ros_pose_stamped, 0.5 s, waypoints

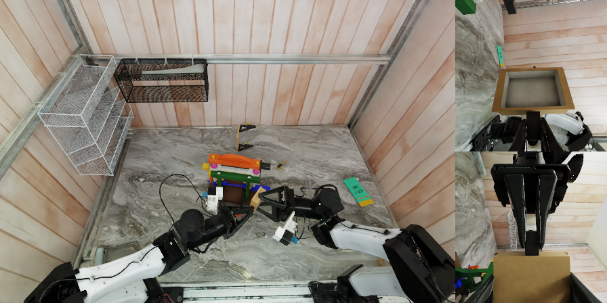R 217 -37 227, 12 99 10, -4 -9 99, 71. L 184 1 229, 42 -90 -6, -4 -8 100, 14. Camera -123 71 887, 63 -2 -78, -2 -100 0
right_pose: {position: {x: 0.2167, y: -0.0365, z: 0.2272}, orientation: {x: 0.029, y: 0.671, z: 0.738, w: 0.054}}
right_gripper: {position: 0.0715}
left_pose: {position: {x: 0.1841, y: 0.0007, z: 0.2293}, orientation: {x: 0.715, y: 0.133, z: 0.174, w: 0.663}}
left_gripper: {position: 0.0138}

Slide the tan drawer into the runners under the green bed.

right_pose: {position: {x: 0.2176, y: -0.0367, z: 0.2277}, orientation: {x: 0.031, y: 0.673, z: 0.737, w: 0.052}}
right_gripper: {position: 0.0687}
left_pose: {position: {x: 0.1840, y: 0.0010, z: 0.2296}, orientation: {x: 0.716, y: 0.135, z: 0.171, w: 0.663}}
left_gripper: {position: 0.0000}
